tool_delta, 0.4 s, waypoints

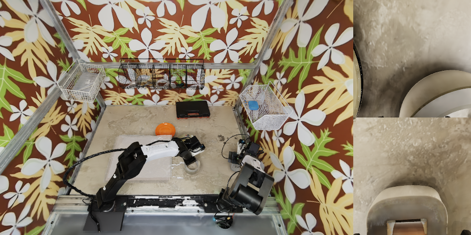R 377 869 366, 9 89 45, 98 1 -21, 79. L 86 873 362, 30 95 12, 40 -1 -92, 45. Camera 906, 0 78 63, 100 0 0

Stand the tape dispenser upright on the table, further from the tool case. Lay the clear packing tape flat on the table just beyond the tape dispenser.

R513496465500498500501 L497493462499502490501
